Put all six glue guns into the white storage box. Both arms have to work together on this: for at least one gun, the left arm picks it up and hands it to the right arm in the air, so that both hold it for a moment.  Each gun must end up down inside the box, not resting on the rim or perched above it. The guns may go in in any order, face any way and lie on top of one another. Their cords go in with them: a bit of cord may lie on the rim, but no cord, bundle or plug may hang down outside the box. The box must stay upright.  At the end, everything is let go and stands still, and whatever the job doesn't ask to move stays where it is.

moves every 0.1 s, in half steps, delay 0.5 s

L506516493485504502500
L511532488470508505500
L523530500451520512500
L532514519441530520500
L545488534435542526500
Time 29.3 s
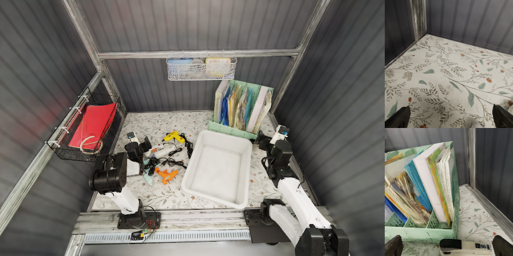C550 R595661373523519595595517474093 L413697392474528593594487530093

L558486530426550528500
L572490511418558528493
L578492494412564527493
L583502474409570526488
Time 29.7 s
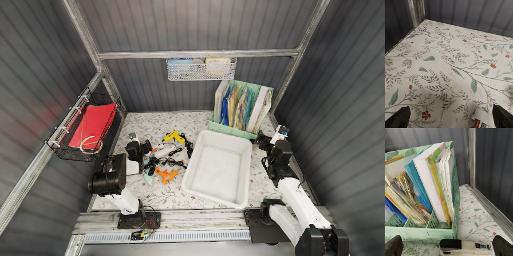C550 R595661373523519595595517474093 L414701391477541588595493529093

L590514457403574524492
L596522440401578522486
L598522433404582520490
L598532426409582515483
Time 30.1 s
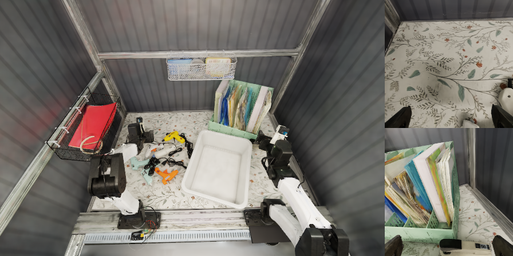C550 R595661373523519595595517474093 L422691403488560579599510507089

L598540424412580514488
L579540442430564508489
L561532464445548504495
L536520474464530503495
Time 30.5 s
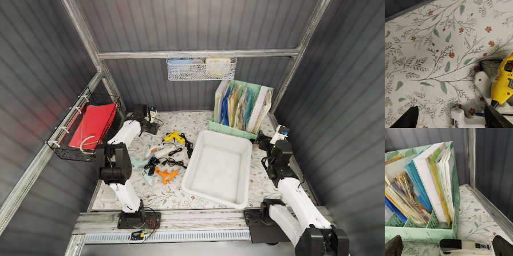C550 R595661373523520595595517474093 L435686407502584554593518468073

L524508488479520501500
L512504478485512500500
L504502476488508499500
L505504474488506499500
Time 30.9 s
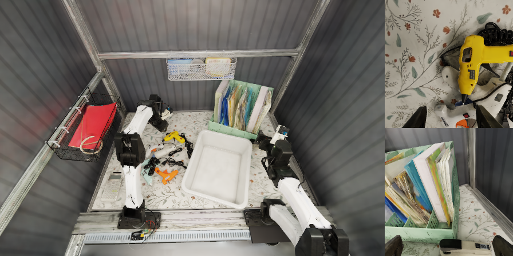C550 R595661373523520595595517474093 L450690407509597523575508434056

L506504479490506499500
L506504479490504497500
L505504483492504498500
L506502485492504498500
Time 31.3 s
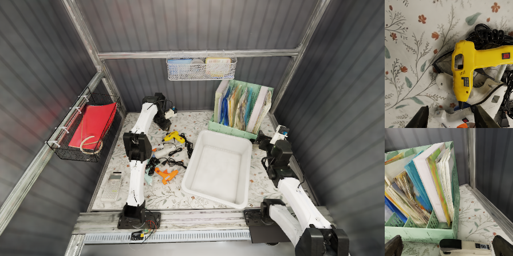C550 R595661373523520595595517474093 L453692409510598516569505428053

L505502489494504498500
L504502493
L503502497
hold
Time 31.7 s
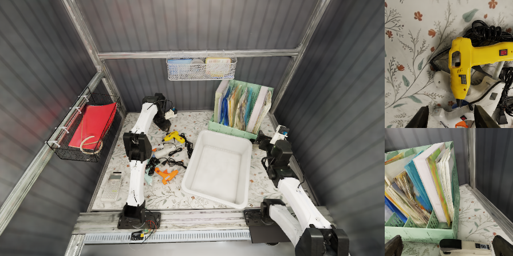C550 R595661373523520595595517474093 L454692408510598514568503427053

hold
hold
R493518496484490490500 L501508511506498500500
R486538492466482481500 L501512519511498499500
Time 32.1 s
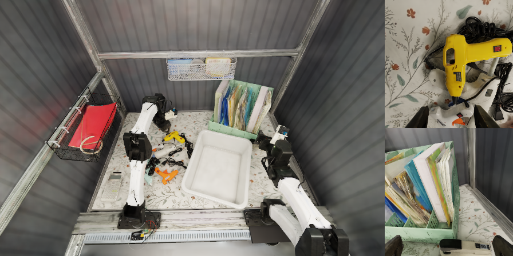C550 R595661373523520595595517474093 L454692406511599511567500426053

R475540477445466467500 L501536511513498499500
R468526465433452458500 L503542505517496498500
R463502451431434455500 L504542499517496498500
R457502435427422456500 L507534512519496499500
R447506426429410465500 L506522524519496499500
R436508419430402473500 L505518522517496498500
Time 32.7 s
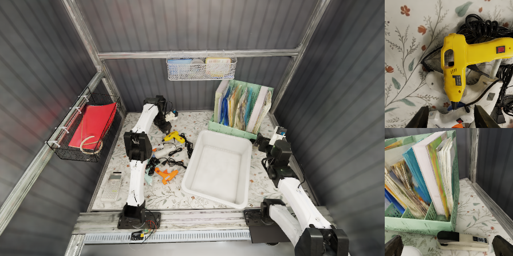C550 R594666372520528594597510477093 L454697406511599509567499426053

R431498416442392491500 L502508515513496499500
R425484414455386505500 L500502508508496500500
R426468419477386525500 L501500504506496500500
R423458424496390540500
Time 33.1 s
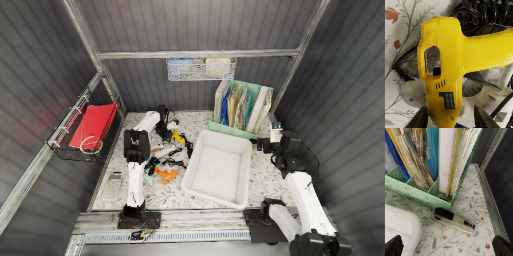C550 R592663368505552585599486503093 L455711401511599505566497425053

R433460431513412551500
R441462441525432554500
R458468456523458545500
R470476473516476535500
